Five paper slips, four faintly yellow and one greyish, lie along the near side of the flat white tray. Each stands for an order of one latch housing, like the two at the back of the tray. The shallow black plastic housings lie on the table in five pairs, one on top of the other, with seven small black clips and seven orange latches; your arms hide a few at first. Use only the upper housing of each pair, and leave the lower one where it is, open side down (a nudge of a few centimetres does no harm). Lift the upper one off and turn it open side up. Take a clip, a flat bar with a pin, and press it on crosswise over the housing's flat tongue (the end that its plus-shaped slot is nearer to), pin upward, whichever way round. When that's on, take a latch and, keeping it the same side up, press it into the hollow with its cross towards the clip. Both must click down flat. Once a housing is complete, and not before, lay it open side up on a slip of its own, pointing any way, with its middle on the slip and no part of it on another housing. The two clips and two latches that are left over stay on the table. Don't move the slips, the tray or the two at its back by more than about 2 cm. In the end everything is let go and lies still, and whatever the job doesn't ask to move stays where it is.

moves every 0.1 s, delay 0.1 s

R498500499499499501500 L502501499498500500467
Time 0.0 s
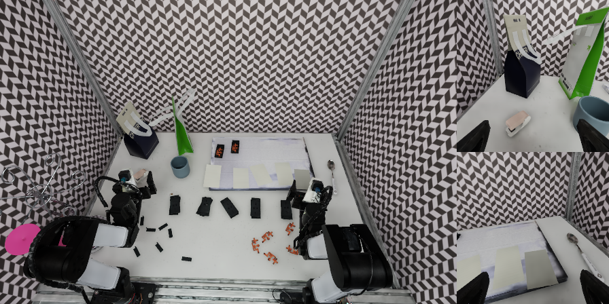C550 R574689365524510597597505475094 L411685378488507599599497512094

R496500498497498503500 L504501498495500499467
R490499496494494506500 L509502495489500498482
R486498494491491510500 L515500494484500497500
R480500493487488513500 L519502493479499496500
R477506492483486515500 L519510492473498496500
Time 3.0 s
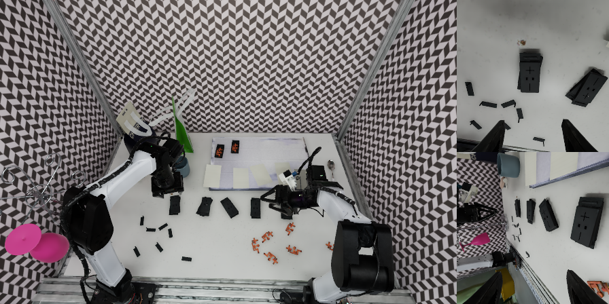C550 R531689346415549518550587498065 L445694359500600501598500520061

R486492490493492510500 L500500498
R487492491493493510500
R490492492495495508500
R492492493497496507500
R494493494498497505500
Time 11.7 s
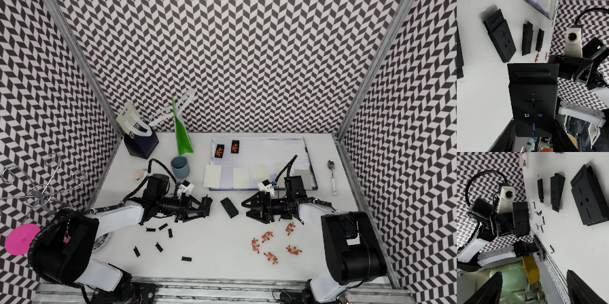C550 R511692341403524507524597490065 L478694341594534498534406510038

R477477513507500514500 L517478497507505482500
R482480512507501512507 L516478497508505483500
R485480510507501511507 L515477497509505484500
R488481508508501509500 L513479496509504485500
R490484508507502508500 L511480494508504486500
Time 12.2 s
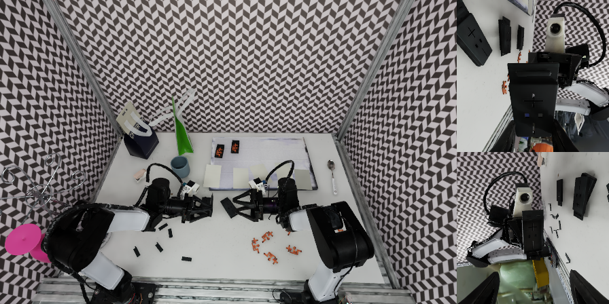C550 R503689344401511507510599492071 L483692341598518496518402509038

R491486507506502507500 L510480494508504487500
R493489507505502506500 L508481495508504489500
R493490506505502505500 L508482494508504489500
R493491506505503505500 L507484493508503489500
R495491505505503504500 L506486492507503491500
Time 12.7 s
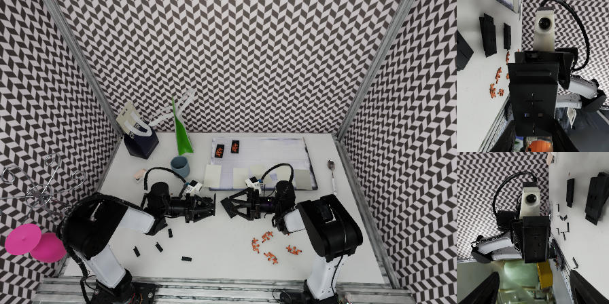C550 R500688344400505506504600494071 L486689341600507496508401508038

R497493505504503504500 L504487493507503493500
R500493505504503503500 L503486495508502495500
R500494505504502502500 L502489495507502496500
R500495505503502501500 L502491495506502497500
R500496505503502501500 L502491495506502497500
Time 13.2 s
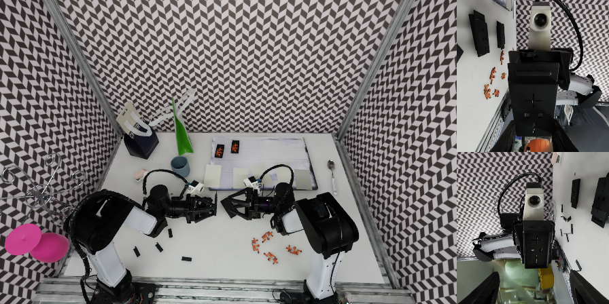C550 R499687344400502506502600495071 L487688340600503495503400506038

R500496505503502501500 L502493496505502497500
R500496504 L501495497504502498500
R500498503 L500497498
R500499502
hold
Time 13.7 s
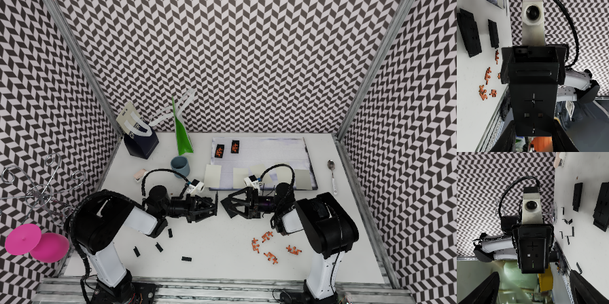C550 R499686345400501508501600498071 L487686339600501493501400502038

hold
hold
R496500501
R493499501
R485499501
R481499501
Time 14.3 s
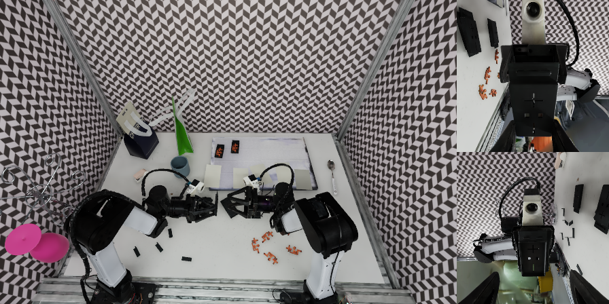C550 R497685346400501508501600499071 L487685339600500493501400501038

R483501502
R486502503
R488503503497501499500
R489503502
R489503501
